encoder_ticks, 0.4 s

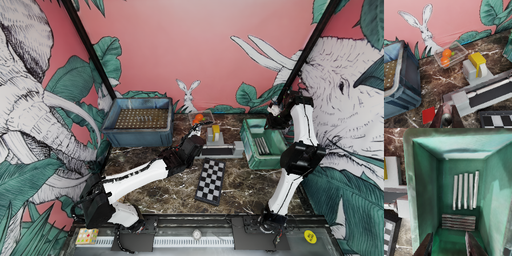R joints -15 120 128 -87 -12 -16, 428 -383 218, 24 15 -96, 3 -99 -15, 39. L joints -53 82 66 -15 -40 -8, 323 35 270, 89 -17 -41, -27 -94 -19, 11. Camera -120 43 879, 64 0 -77, 0 -100 0
1877,3413,3510,1055,1909,1871,39,1444,2981,2797,1875,1596,1955,11

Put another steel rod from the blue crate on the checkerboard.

1878,3415,3507,1056,1912,1871,40,1226,3049,2621,2238,1376,1892,9
